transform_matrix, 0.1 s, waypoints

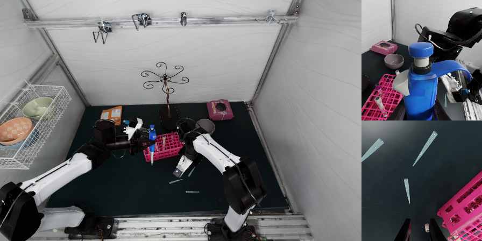R 276 -118 100, 7 10 -99, 54 83 12, 27. L 292 45 259, 30 -93 -20, -92 -34 21, 32. Camera -112 -110 876, 64 5 -77, 6 -100 -1
right matrix: -0.837 0.544 0.066 0.276 0.548 0.831 0.096 -0.118 -0.002 0.116 -0.993 0.100; gripper: 0.027
left matrix: 0.260 -0.919 0.298 0.292 -0.126 -0.338 -0.933 0.045 0.957 0.205 -0.204 0.259; gripper: 0.032

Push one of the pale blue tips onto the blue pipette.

right matrix: -0.856 0.516 0.000 0.262 0.516 0.856 0.003 -0.130 0.002 0.003 -1.000 0.093; gripper: 0.026
left matrix: -0.038 -0.987 0.155 0.288 -0.042 -0.153 -0.987 0.034 0.998 -0.044 -0.036 0.319; gripper: 0.000
